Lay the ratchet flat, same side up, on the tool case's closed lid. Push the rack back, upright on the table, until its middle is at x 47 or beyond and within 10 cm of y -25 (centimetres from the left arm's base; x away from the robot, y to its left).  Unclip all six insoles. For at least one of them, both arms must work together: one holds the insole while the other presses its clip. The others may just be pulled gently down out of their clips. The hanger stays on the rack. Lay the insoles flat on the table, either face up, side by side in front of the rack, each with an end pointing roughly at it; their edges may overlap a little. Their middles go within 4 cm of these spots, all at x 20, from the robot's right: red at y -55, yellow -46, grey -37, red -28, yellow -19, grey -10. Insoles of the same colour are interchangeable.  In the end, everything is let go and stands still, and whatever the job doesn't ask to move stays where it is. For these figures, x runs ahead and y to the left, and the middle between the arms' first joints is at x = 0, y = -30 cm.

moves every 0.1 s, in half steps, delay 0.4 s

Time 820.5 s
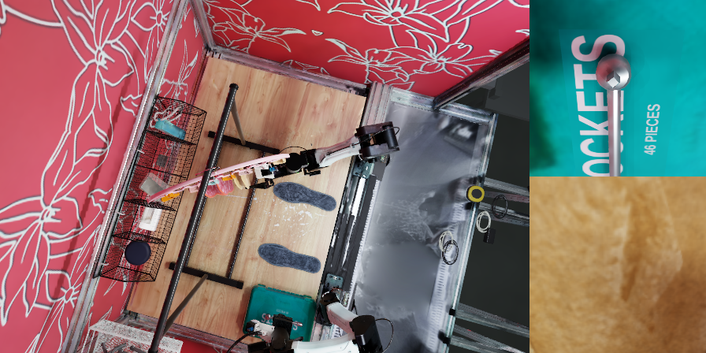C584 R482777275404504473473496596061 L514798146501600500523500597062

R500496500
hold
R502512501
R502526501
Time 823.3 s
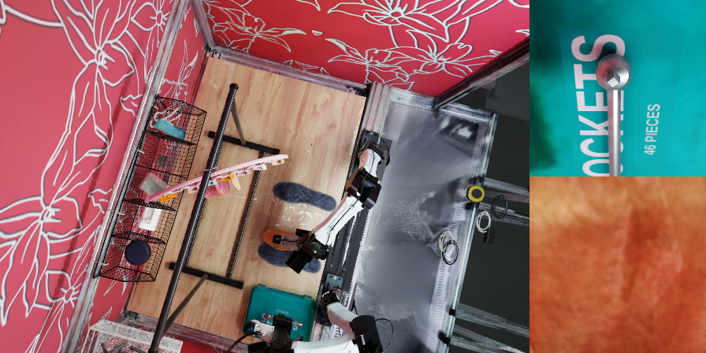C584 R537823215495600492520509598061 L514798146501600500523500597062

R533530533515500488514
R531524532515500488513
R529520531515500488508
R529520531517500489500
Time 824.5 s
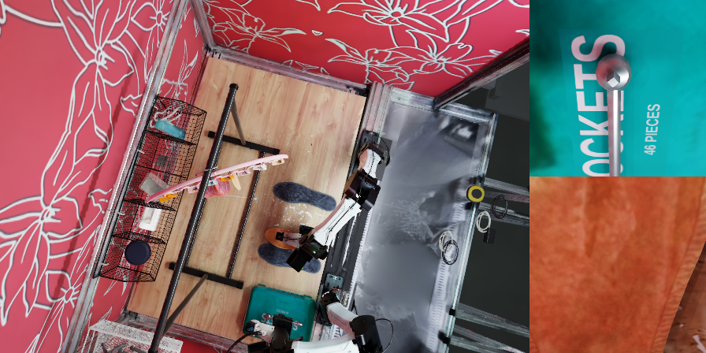C584 R542826219502600499521501598073 L514798146501600500523500597062

R364372609491478613508
R357378606493478616500
R357374601495478617505
R355360596493476621500
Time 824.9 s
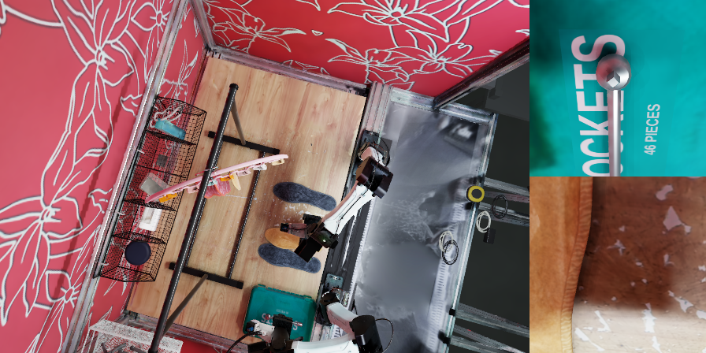C584 R539815234477597500513503599079 L514798146501600500523500597062

R356346594491476624506
R361336594492474627500
R369326587492474627505
R380318579492470627500
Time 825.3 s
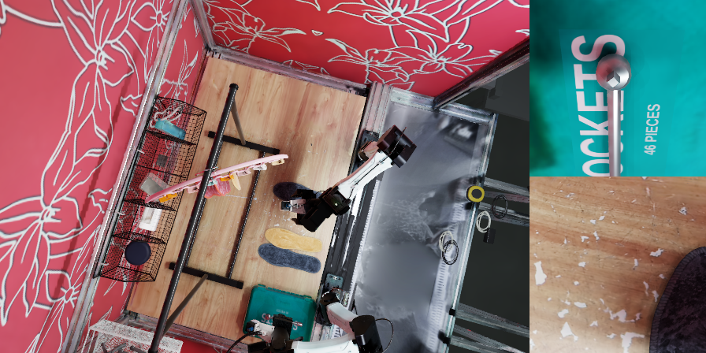C584 R525807255438578495499506600085 L514798145501600500523500597062

R404322558494470614500
R426336542497472600500
R460364513499478576500
R483386493498482555500
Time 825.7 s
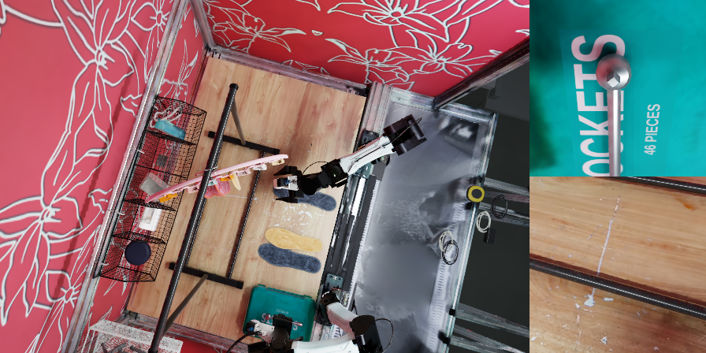C584 R508799274411545488489505599092 L514798145501600500523500597062

R495408488497488541500
R499430493498492530500
R499444497499496524500
R500452500499498520500
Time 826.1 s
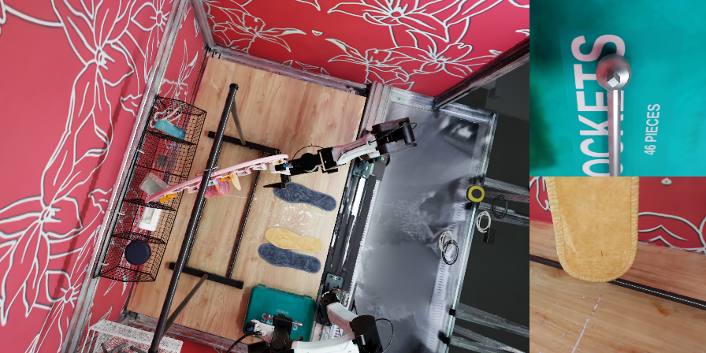C584 R498787281403516480481502598092 L514798145501600500523500597062

R500458500498498517500
R502466501498500512500
R501476503499500511500
R500484504499502506500
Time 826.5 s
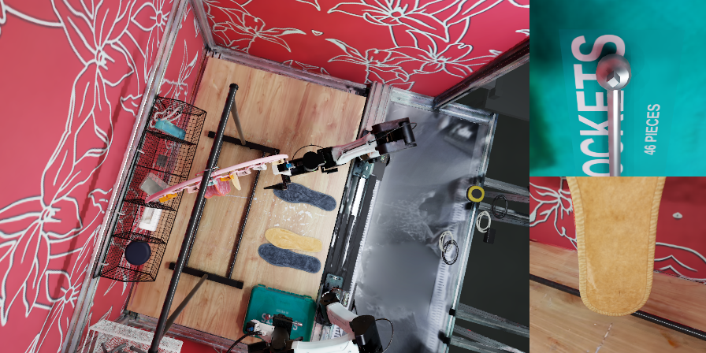C584 R498783279403509477477501597092 L514798145501600500523500597062

R501490503
R500496504
R500498504
hold
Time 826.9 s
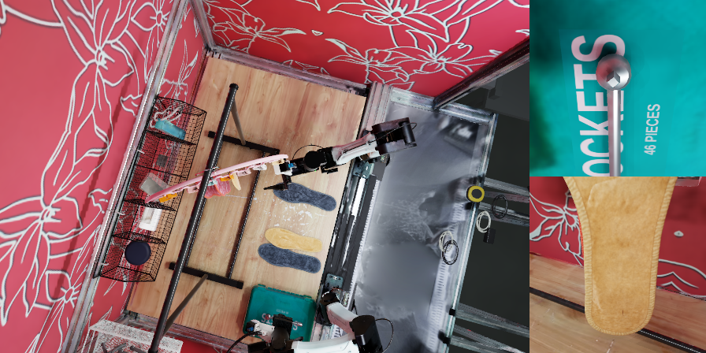C584 R498779279403503476476500597092 L514798145501600500523500597062

hold
hold
hold
hold
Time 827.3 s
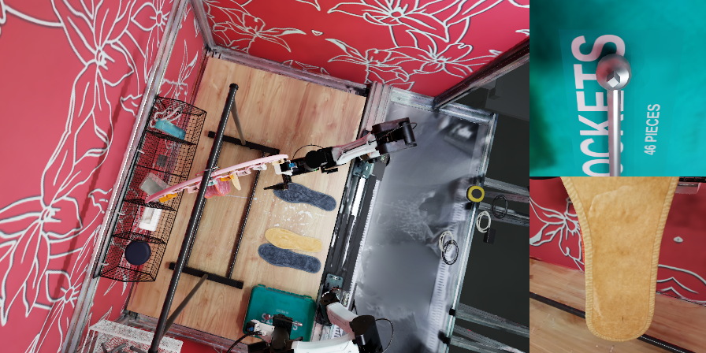C584 R498778279403503476476500597092 L514798145501600500523500597062

R481496497499496497500
R461488493499492497500
R429474485496488498500
R403470474496482498500
R402490467497484494495
R409506466497486492495
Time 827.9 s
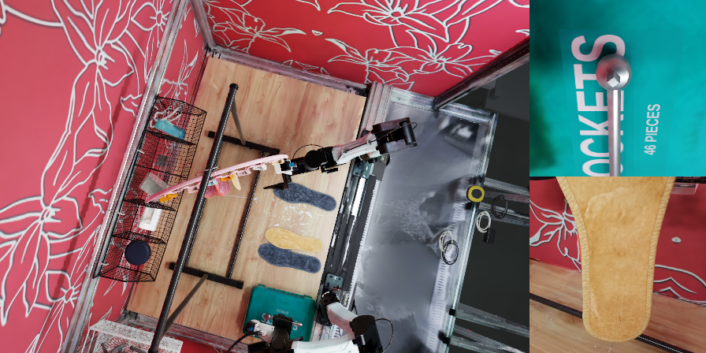C584 R496777280403503476476500597092 L514798145501600500523500597062

R429518467498490490492
R441522471498492490494
R461520480497494492492
R477518483498496495492
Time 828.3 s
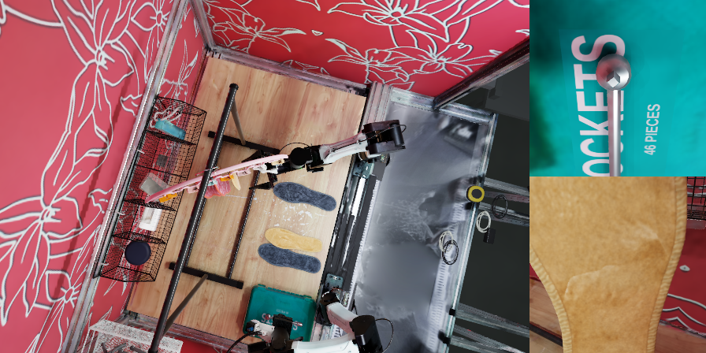C584 R481770277404500471471500596088 L514798145501600500523500597062

R489518487498496495492
R490516488498498495492
R490516488498498495492
R490514488498498495492
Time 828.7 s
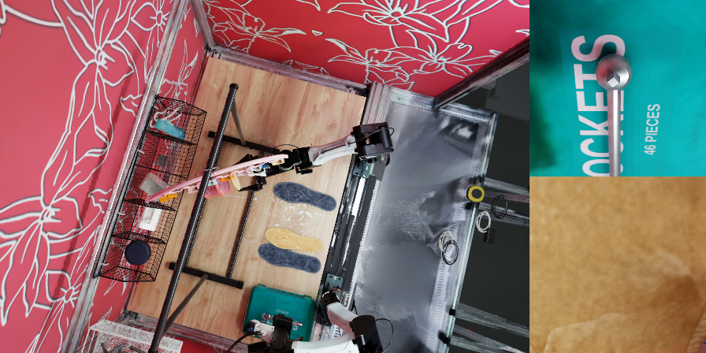C584 R475771275405502469469501595077 L514798145501600500523500597062

R490512493497498496492
R494508495499498497492
R497502496498498499492
R499498497500498500492
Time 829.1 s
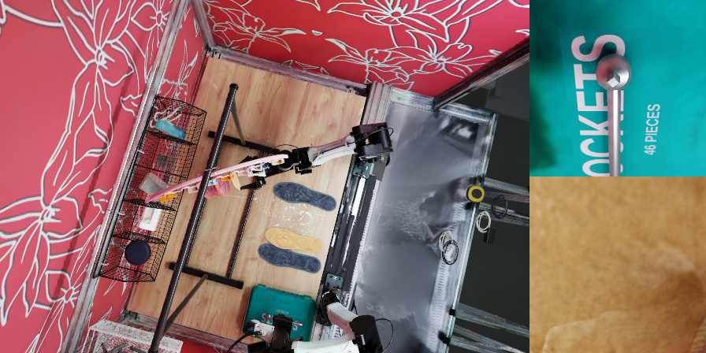C584 R475772275405503469469501595066 L514798145501600500523500597062

R499498497499500502492
R501498498500500500495
R500498500500500500506
hold
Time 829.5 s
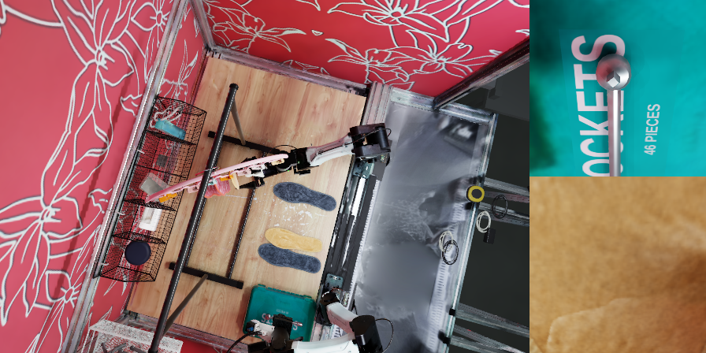C584 R474774274405504469469503595058 L514798145501600500523500597062

hold
hold
hold
R500512500
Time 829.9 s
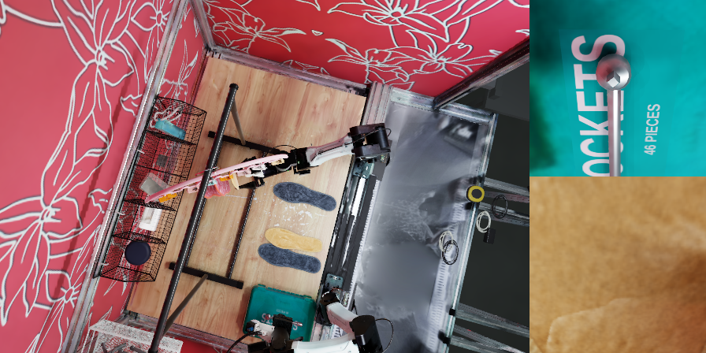C584 R474774274405504469469503595058 L514798145501600500523500597062

R502526501
R518540505504500497500
R535552511506500492500
R564560520510502481500
R586548525513506475500
R621532532516514461500
R642528540519522447500
R656552539521528430500
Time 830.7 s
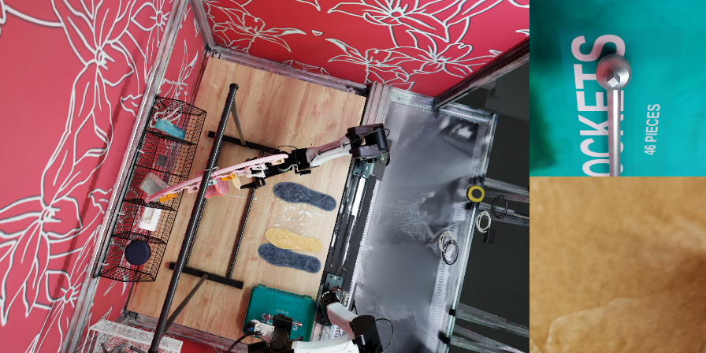C584 R477783275406511469469504595058 L514798145501600500523500597062

R662588540520532414500
R666626541518536401500
R671644544515538393500
R669632539512540396500
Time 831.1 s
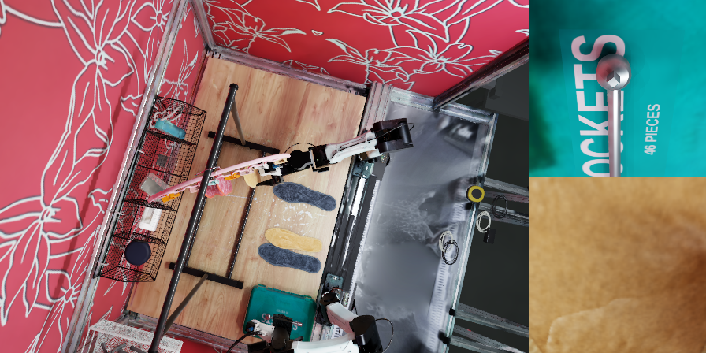C584 R496781278408529475475503597058 L514798145501600500523500597062

R667610535507540400500
R665596530504542405500
R665592525502542406500
R665594521502542406500
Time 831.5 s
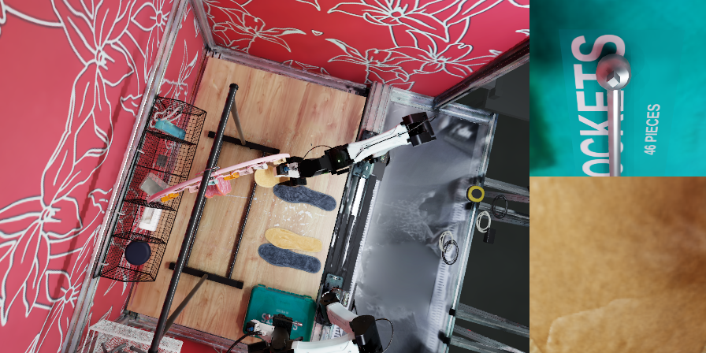C584 R519797280429569489490506599058 L514798145501600500523500597062

R665592516500540405500
R642584513499534420500
R620576508499528436500
R586566509500516457500
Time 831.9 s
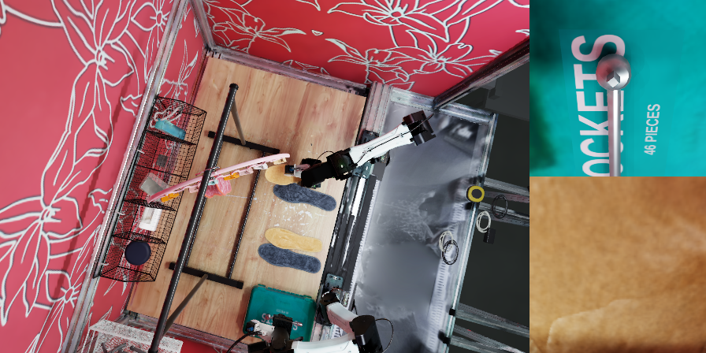C584 R540809281464593498511506599058 L514798145501600500523500597062

R562562510501510471500
R542544511502504483500
R528530508503502490500
R520520508504500493500
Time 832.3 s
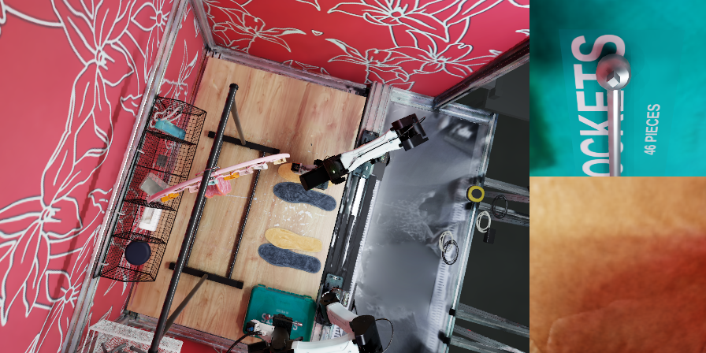C584 R555820281495600499527502596058 L514798145501600500523500597062

R522516509504500493500
R526516511505500491514
R528514512506500489513
R529514513506498489508
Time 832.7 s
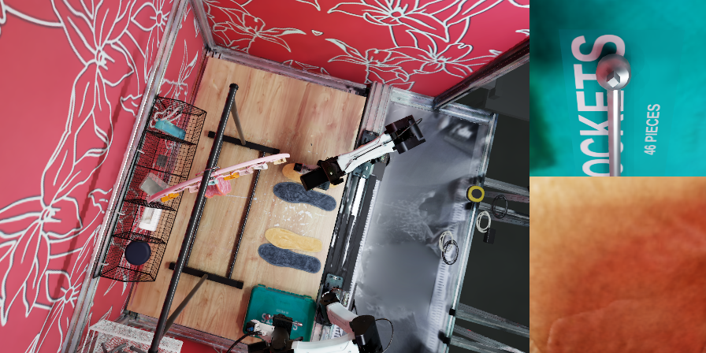C584 R557824281499600498529502596058 L514798145501600500523500597062

R529514513506498489500
R526512511505498491500
R518506509504498493500
R509476505
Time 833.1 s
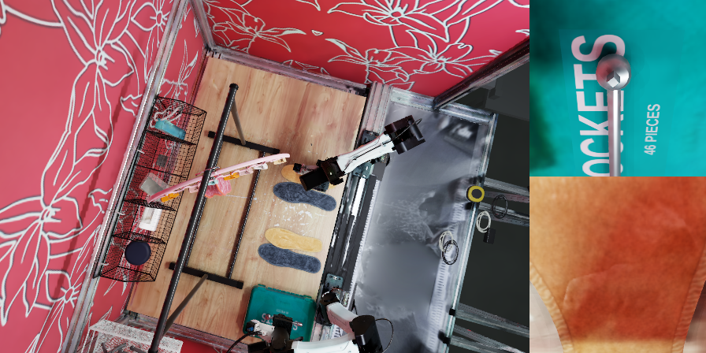C584 R557825281499600498529502596070 L514798145501600500523500597062

R503450504503498499500
R462422498500492525500
R421400492498486551500
R388400493500482572507
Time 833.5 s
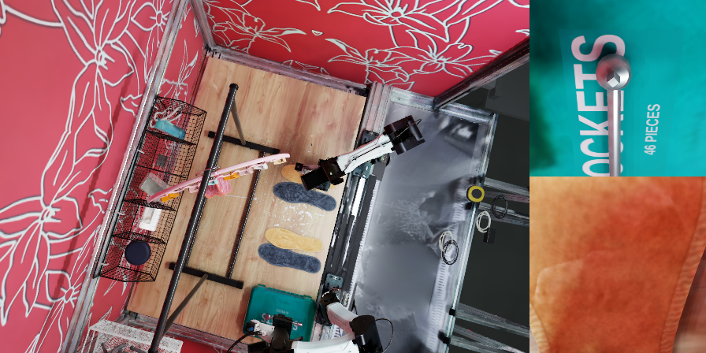C584 R560826283502600500529499596070 L514798145501600500523500597062

R368406494505478581507
R354412494506476589507
R345408491505476595500
R338402490504476601506
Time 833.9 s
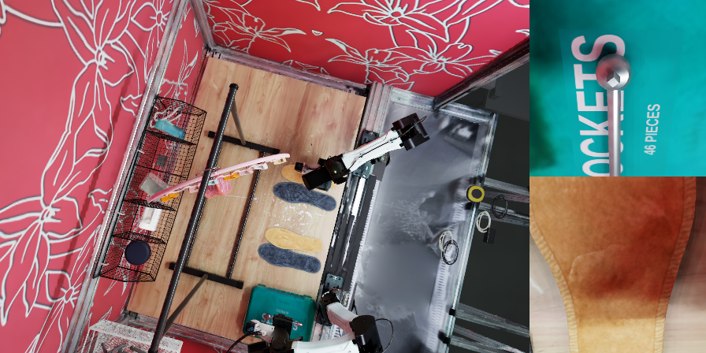C584 R554815282488599499525505597072 L514798145501600500523500597062

R337398492504478601500
R334390494502478605506
R330378492500478608500
R332372489501478611506
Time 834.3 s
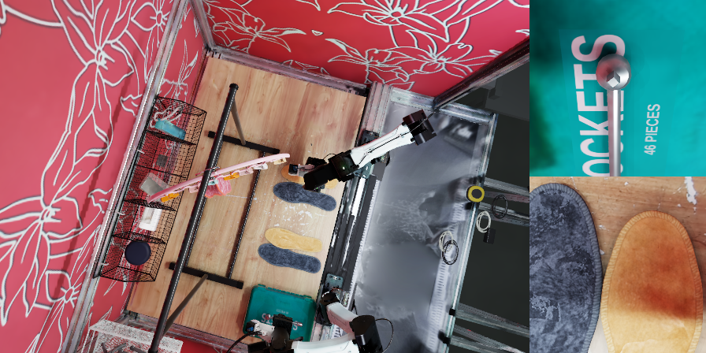C584 R536807280452588495508510599081 L514798145501600500523500597062

R335366484499476610500
R346358480497476609505
R358348482496474611500
R390354485496478597500
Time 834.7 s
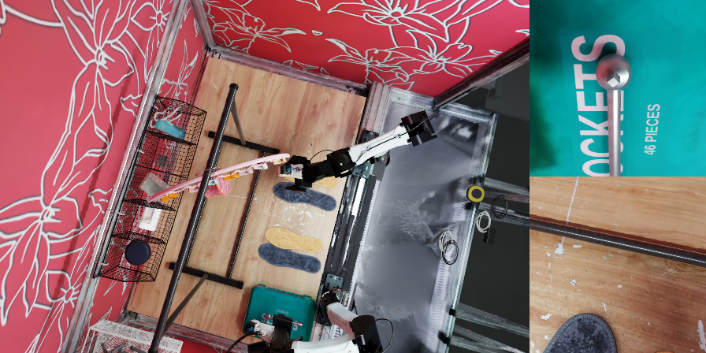C584 R515800280423562489494509599088 L514798145501600500523500597062

R416358488496482586500
R447364490494488567500
R467378494495492554500
R481404501496498538500
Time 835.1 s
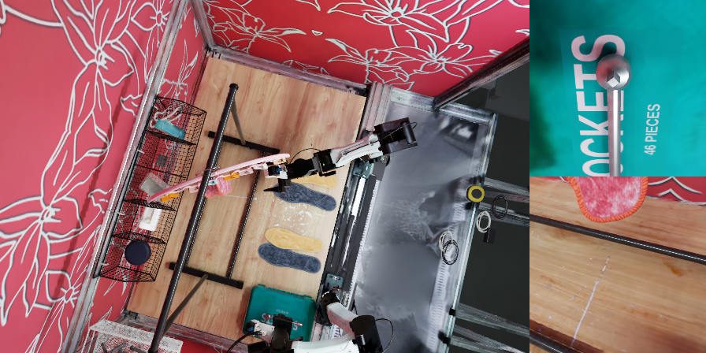C584 R495796278407532480481504598092 L514798145501600500523500597062

R487428507496500529500
R487438507497500523500
R489442508498502521500
R489450508497502519500
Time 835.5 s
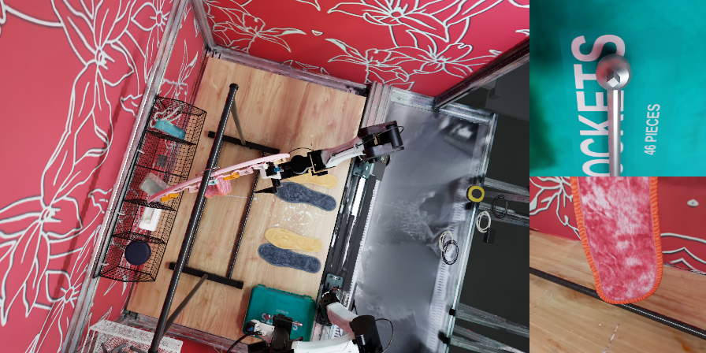C584 R490786276404514474474501597092 L514798145501600500523500597062

R494464503497502514500
R498480504498500508500
R499492502
hold
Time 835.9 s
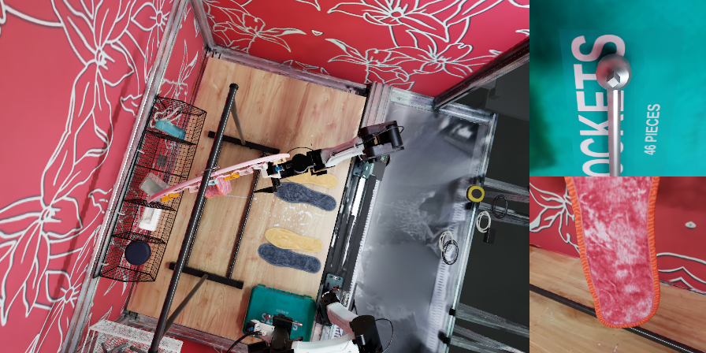C584 R488781276404507474474500597092 L514798145501600500523500597062

hold
hold
hold
R481496493503498499500
